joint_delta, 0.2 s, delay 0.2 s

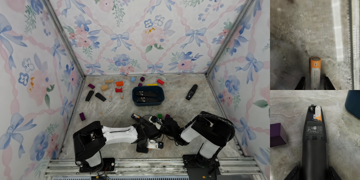R joints 47 100 15 54 -8 -5, 224 -33 16, 49 71 -50, 83 -56 0, 39. L joints -70 94 52 -38 5 31, 84 18 20, -4 -20 -98, -98 21 0, 29. Camera -118 68 882, 61 0 -80, -3 -100 -2

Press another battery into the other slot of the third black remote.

R500500500500500500461 L499501498503500500497
